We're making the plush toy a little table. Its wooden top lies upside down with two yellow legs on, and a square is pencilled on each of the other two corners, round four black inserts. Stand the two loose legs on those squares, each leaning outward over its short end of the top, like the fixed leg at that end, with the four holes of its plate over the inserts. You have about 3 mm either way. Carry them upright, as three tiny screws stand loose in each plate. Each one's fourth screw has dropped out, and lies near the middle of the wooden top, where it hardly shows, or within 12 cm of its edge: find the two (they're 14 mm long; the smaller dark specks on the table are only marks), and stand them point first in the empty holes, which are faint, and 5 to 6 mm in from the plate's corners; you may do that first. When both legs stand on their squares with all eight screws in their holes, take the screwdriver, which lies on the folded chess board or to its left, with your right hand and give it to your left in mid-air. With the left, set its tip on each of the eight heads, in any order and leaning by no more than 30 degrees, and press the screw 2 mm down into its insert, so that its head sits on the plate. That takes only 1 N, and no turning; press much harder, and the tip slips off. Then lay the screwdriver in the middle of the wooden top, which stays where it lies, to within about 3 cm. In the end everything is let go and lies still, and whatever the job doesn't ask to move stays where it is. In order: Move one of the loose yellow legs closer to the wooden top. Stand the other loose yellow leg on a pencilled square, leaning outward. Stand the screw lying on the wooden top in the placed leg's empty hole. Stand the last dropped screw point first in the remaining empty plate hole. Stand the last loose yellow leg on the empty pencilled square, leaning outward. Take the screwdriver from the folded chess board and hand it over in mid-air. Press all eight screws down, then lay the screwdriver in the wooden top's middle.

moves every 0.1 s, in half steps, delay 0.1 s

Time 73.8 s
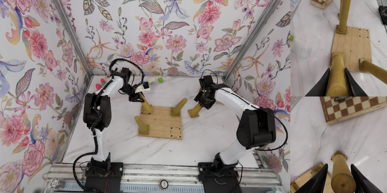C552 R586688379513593535576514436055 L491681382567574499505494400034

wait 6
L498506500502500500500
L494510501
L494512501
L492516499
L490522495
L491524493
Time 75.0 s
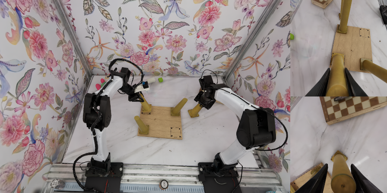C552 R586688379513593535576514436055 L490681382567574500506495400034

L495520491
L498512496
L500510496
L501510494
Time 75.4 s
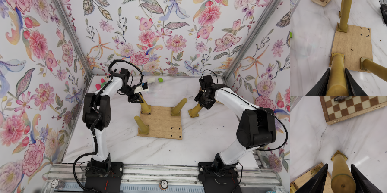C552 R586688379513593535576514436055 L489682382567574500506494400034

L499510494
L501506494
hold
hold
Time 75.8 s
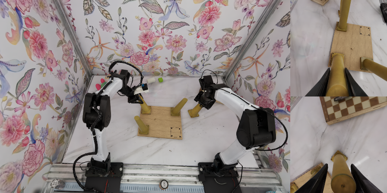C552 R586688379513593535576514436055 L489684381567575499506494400034

L500496498
L500496498
L500496498
L500496498
L500496498
L500496498
L500496498
L500496498
L500496498
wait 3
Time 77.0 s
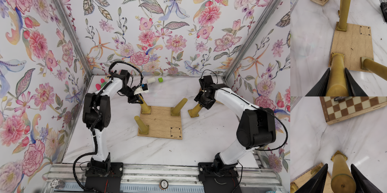C552 R586688379513593535576514436055 L489684381567575499505495400034

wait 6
L500502500498500502500
L500504502
L502508502
L502510504
